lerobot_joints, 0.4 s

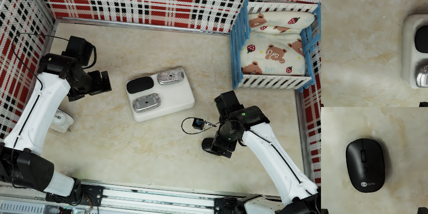R joints 25 85 65 -70 0 -52, 232 -202 109, 1 0 -100, 96 -26 1, 80. L joints -7 96 91 -74 4 -27, 341 252 179, 18 -8 -98, 32 -94 14, 86. Camera 36 7 919, 34 2 -94, 10 -100 2
{"right_j1.pos": 24.5, "right_j2.pos": 85.2, "right_j3.pos": 65.3, "right_j4.pos": -69.8, "right_j5.pos": 0.5, "right_j6.pos": -51.6, "right_grip.pos": 93, "left_j1.pos": -6.9, "left_j2.pos": 95.8, "left_j3.pos": 90.6, "left_j4.pos": -73.7, "left_j5.pos": 3.7, "left_j6.pos": -26.9, "left_grip.pos": 99}

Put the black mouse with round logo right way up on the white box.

{"right_j1.pos": 24.5, "right_j2.pos": 85.2, "right_j3.pos": 65.3, "right_j4.pos": -69.6, "right_j5.pos": 0.5, "right_j6.pos": -51.6, "right_grip.pos": 92, "left_j1.pos": 12.1, "left_j2.pos": 88.3, "left_j3.pos": 90.7, "left_j4.pos": -88.1, "left_j5.pos": -2.4, "left_j6.pos": -51.6, "left_grip.pos": 100}
